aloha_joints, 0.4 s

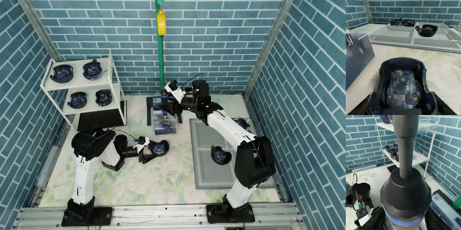R joints 21 95 77 -5 -44 -17, 405 -26 297, 36 89 -28, 93 -38 -1, 56. L joints -22 129 35 76 55 14, 309 31 33, 20 -96 -18, -98 -21 1, 76. Camera -148 -47 896, 62 -2 -78, -2 -100 1
[-0.383, 2.246, 0.602, 1.330, 0.958, 0.248, 0.83, 0.367, 1.666, 1.353, -0.083, -0.776, -0.291, 0.61]

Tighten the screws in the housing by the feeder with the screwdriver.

[-0.387, 2.265, 0.618, 1.314, 0.977, 0.264, 0.70, 0.367, 1.669, 1.357, -0.078, -0.775, -0.284, 0.41]
